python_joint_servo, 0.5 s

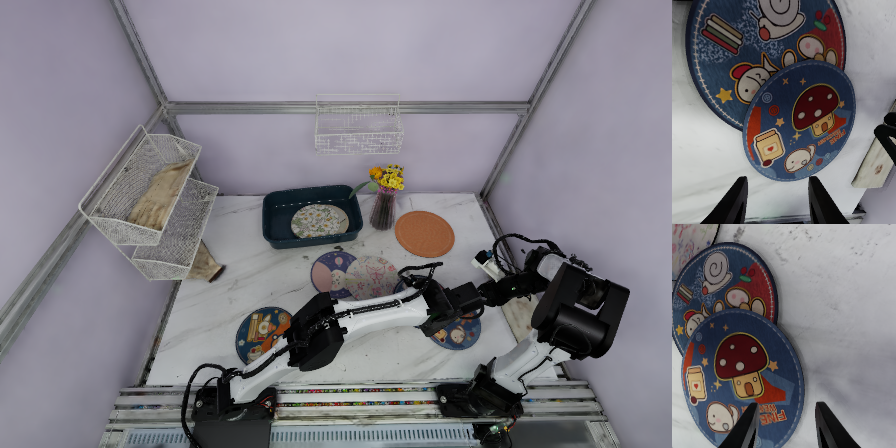R joints -34 98 57 -56 -32 -64, 263 -369 60, 20 49 -85, 51 -79 -34, 39. L joints -75 136 124 -56 -12 -100, 184 -218 94, 29 -29 -91, 40 -83 40, 39. Camera -131 58 877, 64 -1 -77, -2 -100 0
right.servo_j([-0.592, 1.707, 0.997, -0.986, -0.556, -1.118])
right.gripper.move(0.039)
left.servo_j([-1.301, 2.378, 2.166, -0.981, -0.209, -1.738])
left.gripper.move(0.039)

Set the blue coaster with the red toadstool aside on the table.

right.servo_j([-0.574, 1.754, 1.013, -0.974, -0.538, -1.124])
right.gripper.move(0.038)
left.servo_j([-1.325, 2.450, 2.163, -0.992, -0.242, -1.770])
left.gripper.move(0.038)
